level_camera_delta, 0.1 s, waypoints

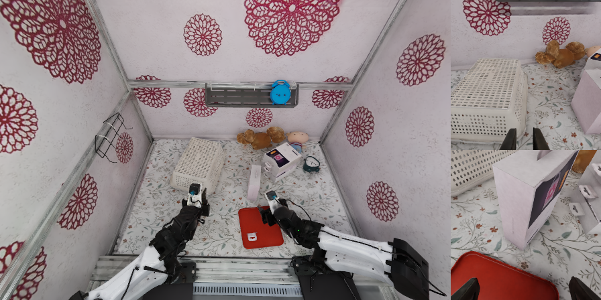R 191 815 362, -33 53 78, 90 -9 44, 80. L -94 684 361, 21 21 95, 98 0 -21, 16. Camera 937, 0 76 65, 100 0 0

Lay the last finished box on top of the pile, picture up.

R494478507514516515501 L499500500500499500499
